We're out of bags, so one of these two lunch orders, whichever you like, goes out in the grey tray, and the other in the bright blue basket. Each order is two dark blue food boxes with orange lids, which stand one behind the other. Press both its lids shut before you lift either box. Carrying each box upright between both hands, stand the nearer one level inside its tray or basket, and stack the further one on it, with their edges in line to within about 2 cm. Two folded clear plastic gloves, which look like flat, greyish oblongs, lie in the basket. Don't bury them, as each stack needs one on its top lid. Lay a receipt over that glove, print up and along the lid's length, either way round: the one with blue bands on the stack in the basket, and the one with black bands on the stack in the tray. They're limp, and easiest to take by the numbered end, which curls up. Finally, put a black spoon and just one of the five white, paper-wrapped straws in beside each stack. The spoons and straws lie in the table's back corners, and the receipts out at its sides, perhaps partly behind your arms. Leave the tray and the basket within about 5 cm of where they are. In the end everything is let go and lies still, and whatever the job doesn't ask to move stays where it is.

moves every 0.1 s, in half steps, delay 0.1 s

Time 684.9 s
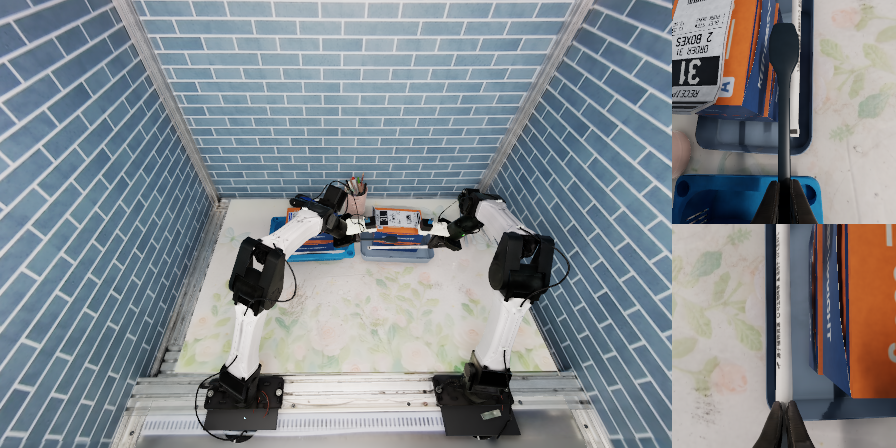C550 R578693385450586508506494600005 L516686386561577520500525403006

R502504501 L525500490502510499494
L521494491503508497494
L518486494503508497494
L516484496503506497494
L514486493503506497494
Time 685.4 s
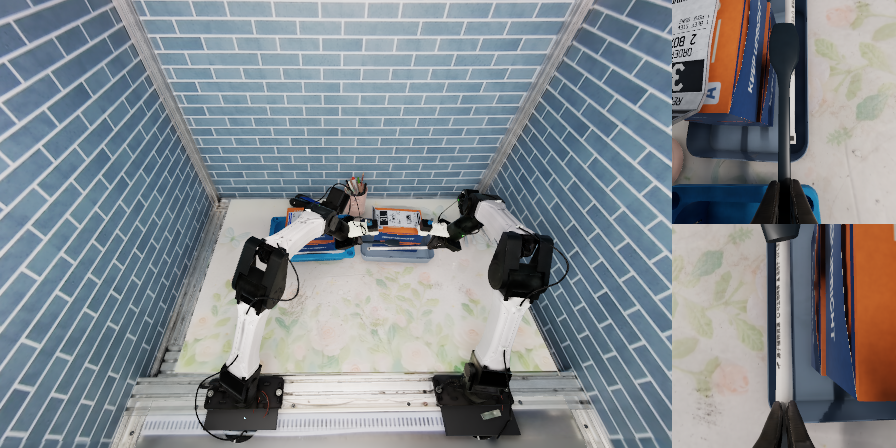C550 R578694384450586507506495600005 L518688386561577518498524403006

L514484493503506497494
L512484495503506497494
L509486496
L506488500
L502492501
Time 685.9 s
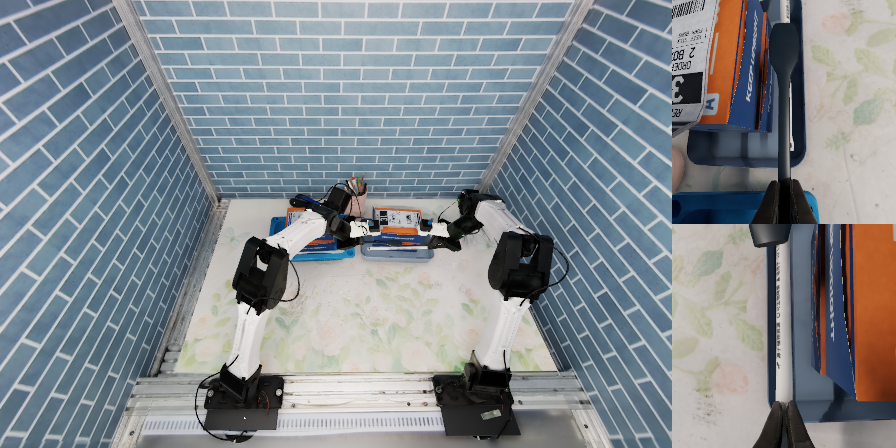C550 R578694385450586507506495600005 L519687385563576517495525403006

L500494500
hold
hold
hold
hold
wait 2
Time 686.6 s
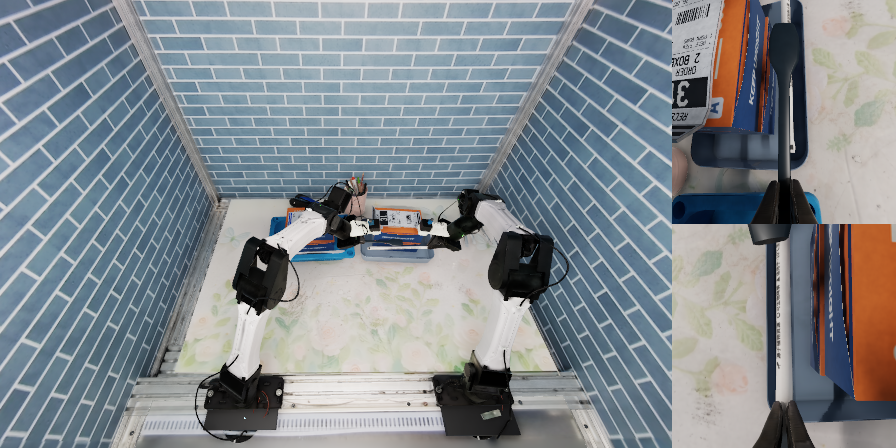C550 R578694385450586507506495600005 L520686385563576517495526404006

hold
hold
R501516513 L513516507502498509494
R500530525 L527532515502498517494
R500544525 L542550523501498527494
R499552518 L541572525500496533494
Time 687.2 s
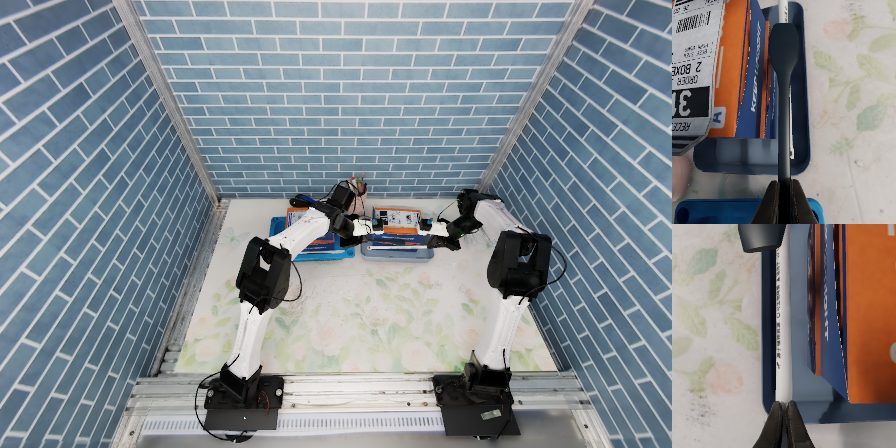C550 R578696386450586507506495600005 L523686386562577518493527404006

R499550510 L524586519497494534494
R499550504 L507588514496492532494
R496556499 L491580512498492524494
R497560497 L484570512500492516494
R497546497 L483566510501494511494
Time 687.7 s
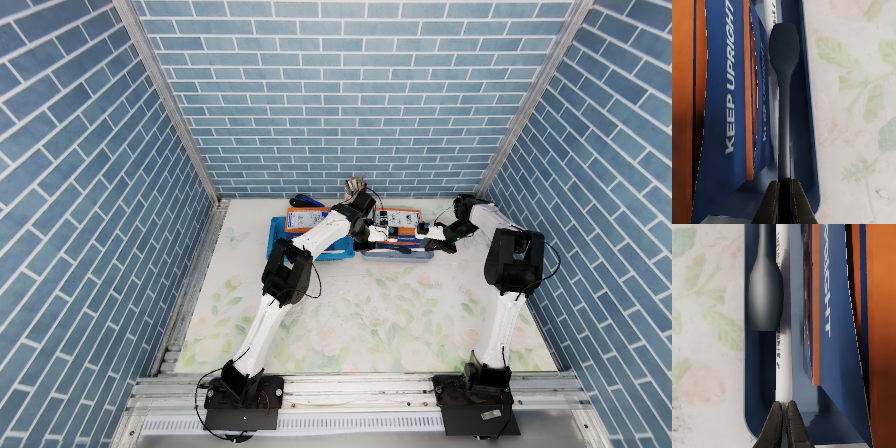C550 R578704388450586508505494600005 L531698388551585516488525404006

R496530499 L487572511500494508494
R496516499 L489562510500494506494
R497514497 L491546512503496505494
R497514495 L491534512503496505494
R496512493 L489530512503496505494
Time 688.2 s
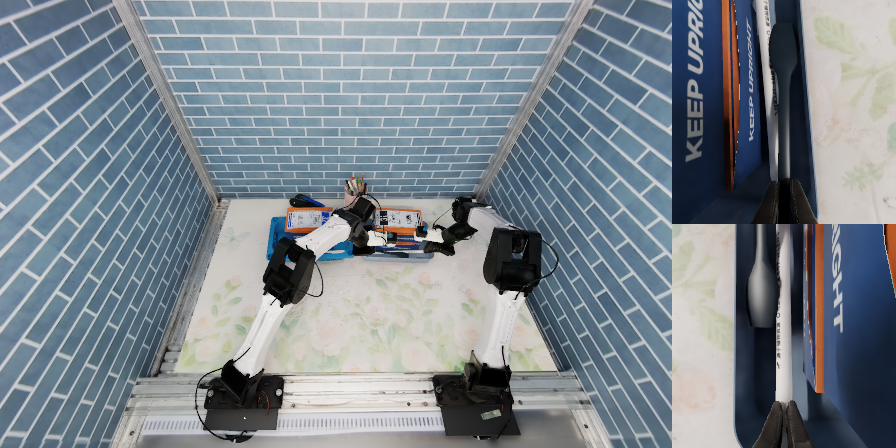C550 R578707389451586509505493600005 L531704388549586516488525404006

R496512491498500501514 L489528510503496505494
R496510493498500501509 L489528510500496506494
R496506493498500501506 L490524508500496506494
L492518506
L495508505
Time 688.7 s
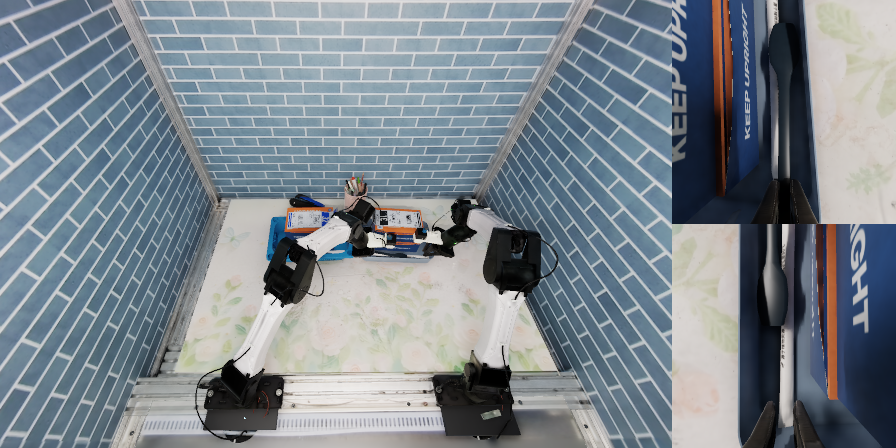C550 R578709388450586508505494600014 L530707388547586517489525404006

L497500503
hold
L498500499500498500514
L498500499500498500509
L498500499500500500506
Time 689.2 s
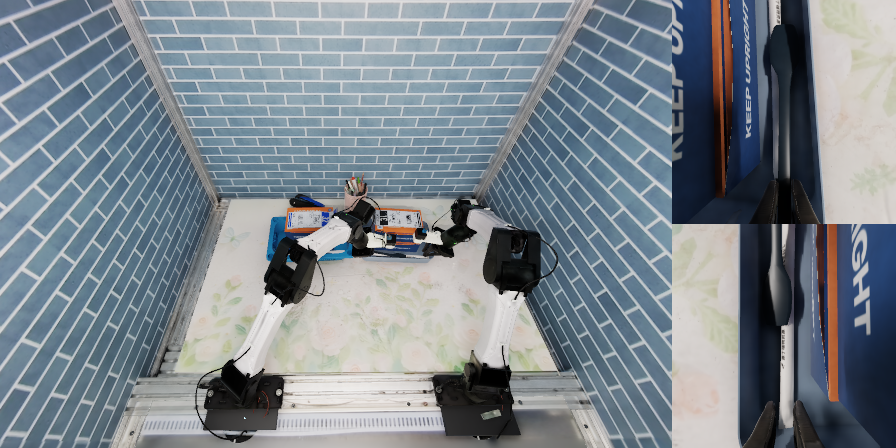C550 R578709388450586508506494600013 L530708389547587518489526404012

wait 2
L500496500
hold
R507470496 L501496498
R515442489
R520432489
R541406471504500499519 L491464496
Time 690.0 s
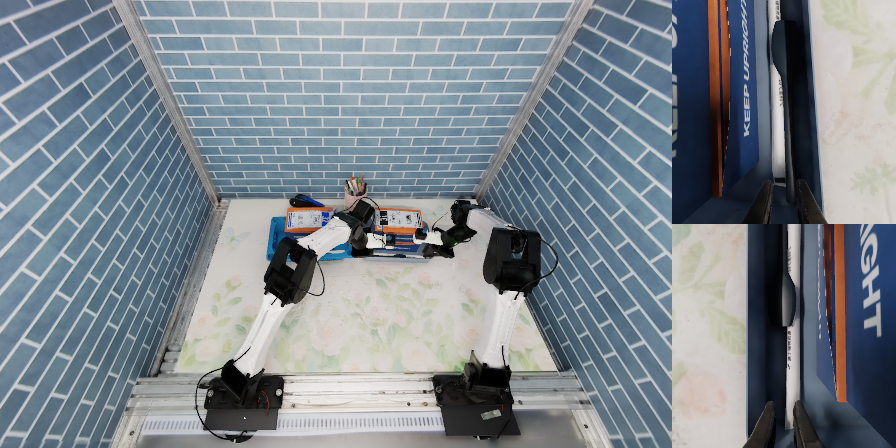C550 R578708386450586505506497600013 L529708389546587518489525404015

R566386451509500498519 L482430491501498498500
R587372429509500498526 L452400469501498498518
R592372416507498498517 L428372450501498496518
R570398421502494499521 L424368443503500497525
R549422432500490500513 L435388446503502497516
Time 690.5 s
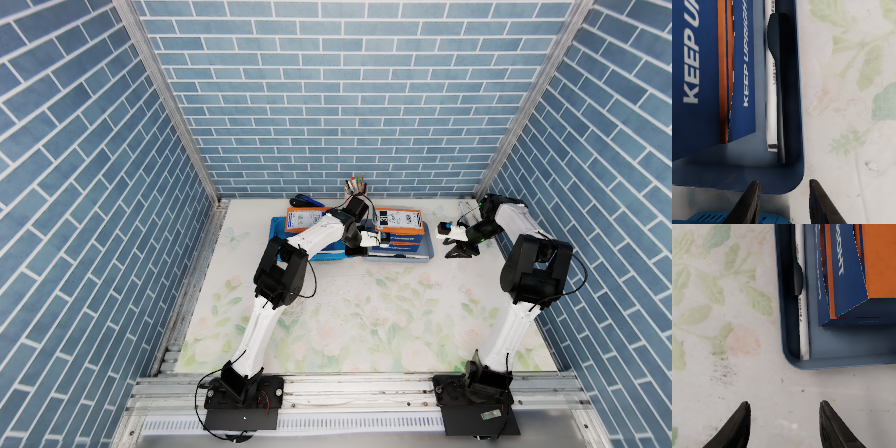C550 R592690378450586510510495599051 L521699385545588518492524403035

R532438448501490498507 L452422453501504496509
R526444457501490498500 L461454451496506499500
R516452469503492497500 L466466456494506500512
R513458481505494495500 L472462464496506499512
R510466486505496495500 L477456469499504498506
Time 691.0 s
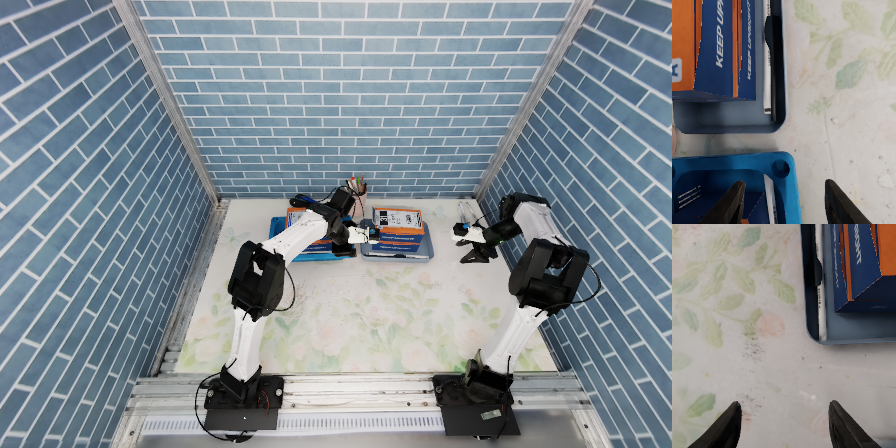C550 R597684371448585506508498600060 L512687379545587519492525404056

R507468489506496493500 L483456471
R508470492508496494500 L487460472499504496500
R508470492508496494500 L488466474499506496500
R510474494506498493500 L486470476
R507484496 L486470476
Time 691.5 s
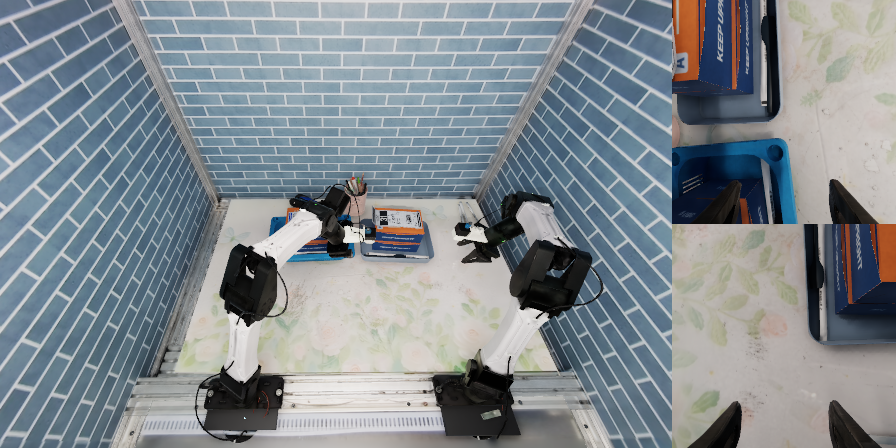C550 R597681370449586507507496600060 L508683376545587519492525404059

R505496497 L488468476
R503504497 L493468478
R502506499 L499472481
R502504501 L500476484
R499504502 L500480484
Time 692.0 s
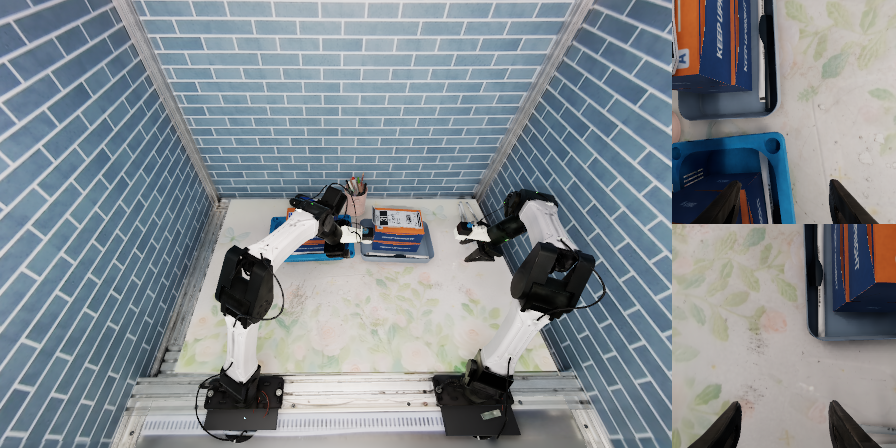C550 R598679369451587508506495600060 L507682375545587519491525404059

R499504502 L500480484
L500480485
L501480488
L500486492
L501494496
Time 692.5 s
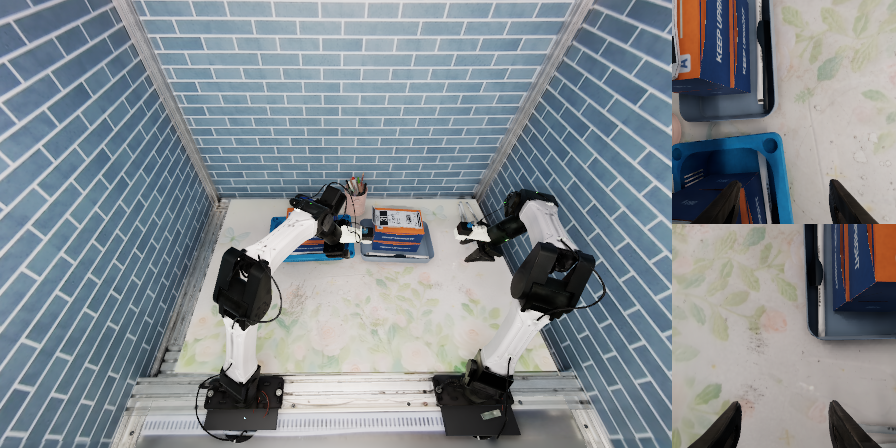C550 R598679369451587508506495600060 L507680373547587518490525404059

hold
hold
hold
hold
hold
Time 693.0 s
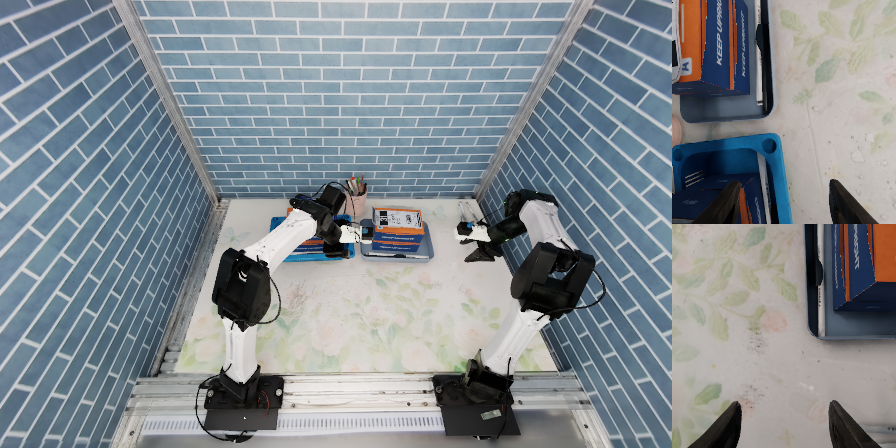C550 R598679369451587508506495600060 L507679373547586517490525404059

hold
hold
hold
hold
hold
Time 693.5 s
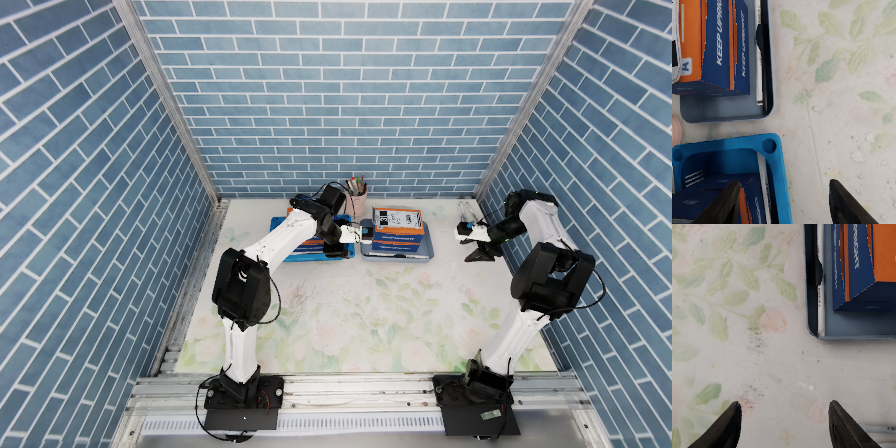C550 R598679369451587508506494600060 L507679373547586517490525404059

hold
hold
hold
hold
hold
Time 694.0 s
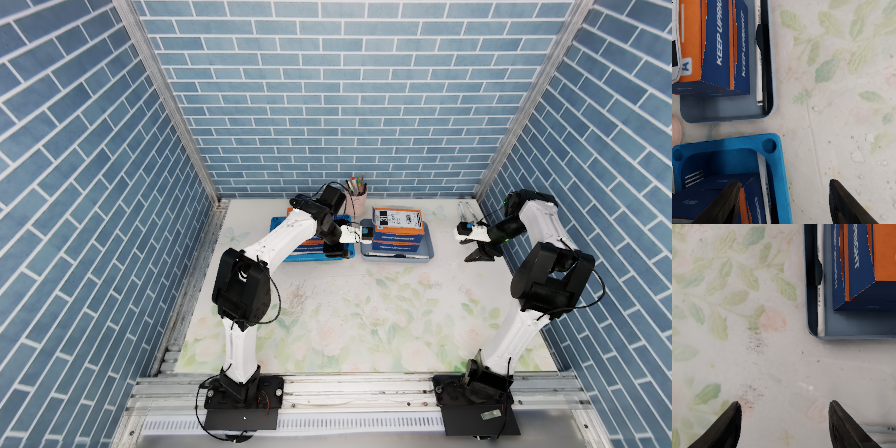C550 R598680369451587508506494600060 L507679373547586517490525404059

done
